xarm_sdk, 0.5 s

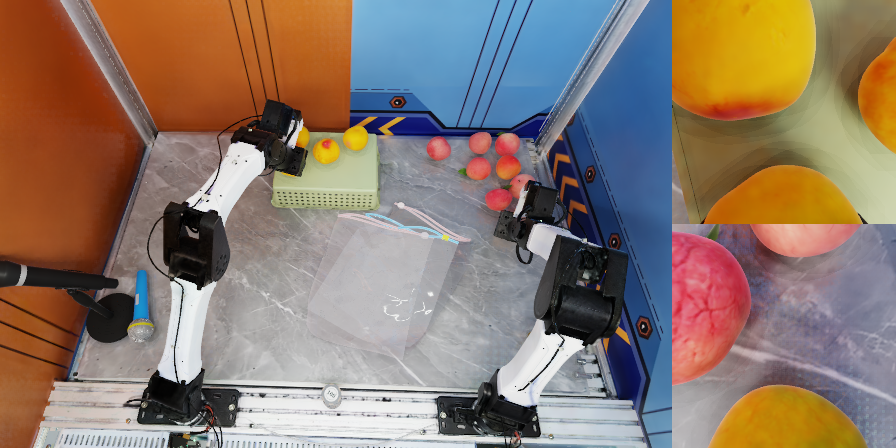R 442 -432 27, 56 -17 -81, -28 -96 0, 51. L 567 132 113, 50 -16 -85, -29 -96 1, 55. Camera -99 -11 933, 51 3 -86, 3 -100 -1
right.set_servo_cartesian([442.5, -432.1, 26.9, 180.0, -35.6, -16.5])
right.set_gripper_position(464)
left.set_servo_cartesian([567.0, 131.6, 113.5, 179.7, -31.7, -16.8])
left.set_gripper_position(504)

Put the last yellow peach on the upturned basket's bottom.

right.set_servo_cartesian([442.6, -432.1, 27.2, 179.9, -35.6, -16.4])
right.set_gripper_position(424)
left.set_servo_cartesian([573.2, 129.9, 124.6, 179.9, -34.8, -17.0])
left.set_gripper_position(461)
